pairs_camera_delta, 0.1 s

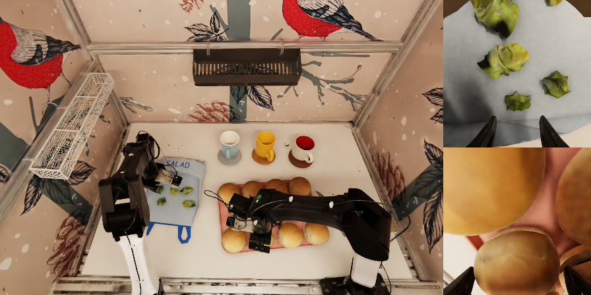R 140 304 839, 13 60 79, 21 -80 57, 92. L -259 150 967, 2 59 81, -24 79 -57, 48. Camera 897, -1 -61 -79

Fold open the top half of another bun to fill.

R: position x=-2 y=+6 z=+8 rotation rx=-0.2 ry=+0.6 rz=-0.2 grip=+1 | L: position x=+0 y=+13 z=+13 rotation rx=-1.5 ry=+0.9 rz=+1.2 grip=-1
